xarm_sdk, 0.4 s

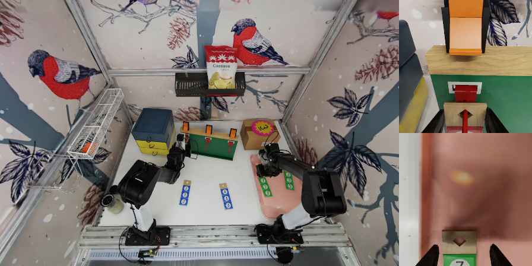R 301 -303 31, 20 1 -98, 10 -99 1, 58. L 451 143 154, 97 -20 -13, -21 -98 0, 42. Camera -116 61 899, 64 0 -77, -1 -100 -1
right.set_servo_cartesian([300.8, -303.5, 30.9, 179.2, -11.7, 6.0])
right.set_gripper_position(512)
left.set_servo_cartesian([450.8, 143.4, 154.1, 178.0, -82.5, -9.9])
left.set_gripper_position(370)

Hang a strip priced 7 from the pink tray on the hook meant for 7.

right.set_servo_cartesian([297.5, -303.5, 15.2, 179.5, -10.0, 5.9])
right.set_gripper_position(515)
left.set_servo_cartesian([450.9, 143.3, 154.3, 178.0, -82.5, -10.0])
left.set_gripper_position(317)
